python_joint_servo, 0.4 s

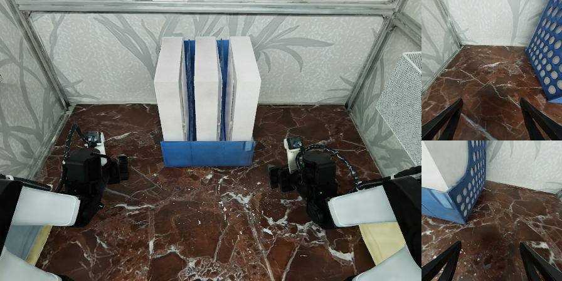R joints 13 88 22 39 4 -4, 374 -228 82, 88 13 -46, 20 -97 10, 94. L joints -6 86 22 39 -16 -4, 378 297 96, 90 14 -42, 14 -99 -4, 94. Camera -117 -1 707, 68 -1 -73, 0 -100 1
right.servo_j([0.235, 1.540, 0.393, 0.681, 0.075, -0.077])
right.gripper.move(0.094)
left.servo_j([-0.110, 1.507, 0.390, 0.689, -0.277, -0.071])
left.gripper.move(0.094)

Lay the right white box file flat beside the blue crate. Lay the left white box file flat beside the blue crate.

right.servo_j([0.448, 1.492, 0.394, 0.780, 0.340, 0.032])
left.servo_j([-0.352, 1.450, 0.377, 0.778, -0.503, -0.122])
